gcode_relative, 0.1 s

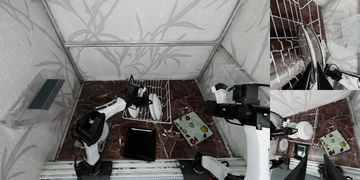R 207 -283 350, 60 25 -76, 0 -95 -32, 40. L 362 -43 170, 21 -81 -55, -25 -59 77, 13. Camera -114 66 876, 64 -1 -77, -1 -100 0

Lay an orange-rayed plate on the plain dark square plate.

T1 G91 G1 X0.0 Y0.0 Z0.0 A0.0 B0.0 C0.0 S40.4
T2 G91 G1 X0.0 Y0.0 Z0.0 A0.1 B0.1 C0.0 S12.7
